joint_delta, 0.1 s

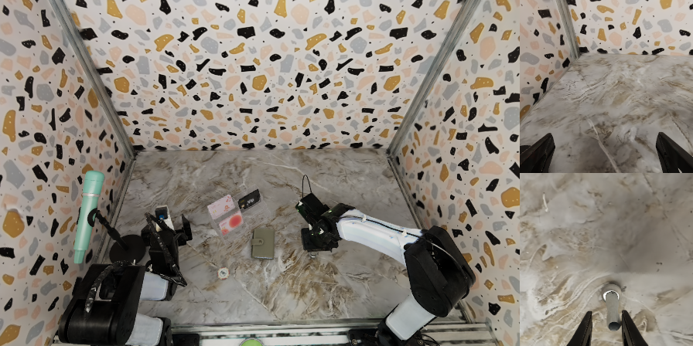R joints 35 96 60 -45 5 31, 269 -139 66, 20 1 -98, 6 -100 0, 26. L joints -4 83 9 58 -19 -1, 338 332 114, 94 25 -25, 24 -97 -6, 92. Camera -129 60 893, 65 -3 -76, -3 -100 2

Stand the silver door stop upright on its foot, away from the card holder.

R494505485514500492488
